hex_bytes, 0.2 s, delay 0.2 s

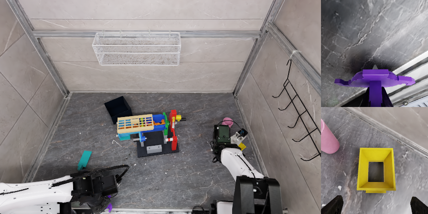R 341 784 399, 57 73 39, 56 0 -83, 89. L -252 833 172, -3 100 1, 74 3 -67, 12. Camera 873, 0 76 65, 100 0 0

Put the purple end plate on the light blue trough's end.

8008008008008008000AF8DD70476672F8CE82FFFF
